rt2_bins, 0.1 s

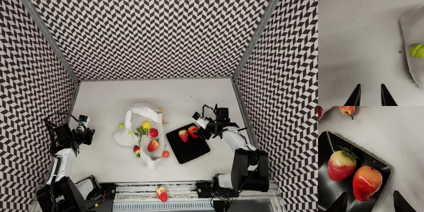R 305 -240 83, 39 48 -79, 80 -59 4, 63. L 291 353 114, 72 -19 -67, -25 -97 0, 29. Camera -111 -29 978, 54 1 -84, -1 -100 -2

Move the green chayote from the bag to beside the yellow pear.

0 123 139 132 130 128 120 81 128 128 128 128 128 128 176
